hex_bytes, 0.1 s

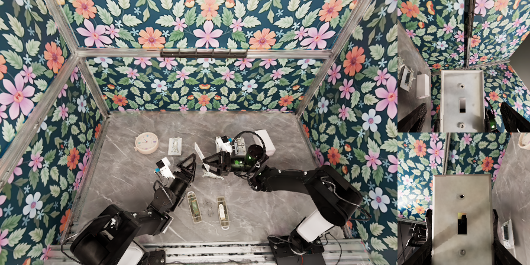R 37 691 386, -100 0 2, 1 98 21, 66. L -10 687 396, 47 -19 86, 0 -98 -21, 91. Camera 923, 1 79 61, 100 -2 0

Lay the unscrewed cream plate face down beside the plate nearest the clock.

800800800800800800B908068088367EF8057E900B
